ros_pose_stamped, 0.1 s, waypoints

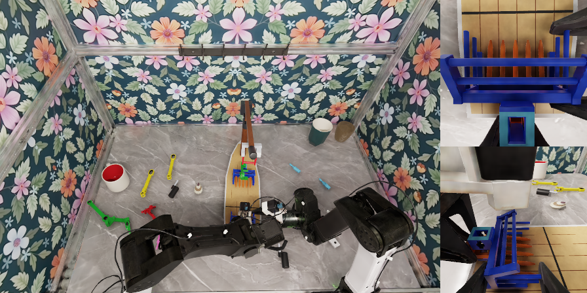R 245 -51 59, 7 96 -26, 100 -8 -1, 55. L 189 -4 46, 41 -2 -91, -8 -100 -2, 27. Camera -107 72 900, 63 -1 -78, -1 -100 0
right_pose: {position: {x: 0.2454, y: -0.0510, z: 0.0591}, orientation: {x: -0.583, y: -0.537, z: -0.446, w: 0.415}}
right_gripper: {position: 0.0547}
left_pose: {position: {x: 0.1888, y: -0.0038, z: 0.0461}, orientation: {x: -0.976, y: 0.040, z: -0.212, w: 0.000}}
left_gripper: {position: 0.0274}

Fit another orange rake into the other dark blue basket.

right_pose: {position: {x: 0.2460, y: -0.0518, z: 0.0594}, orientation: {x: -0.583, y: -0.538, z: -0.447, w: 0.414}}
right_gripper: {position: 0.0434}
left_pose: {position: {x: 0.1750, y: -0.0005, z: 0.0844}, orientation: {x: -0.976, y: 0.040, z: -0.214, w: -0.002}}
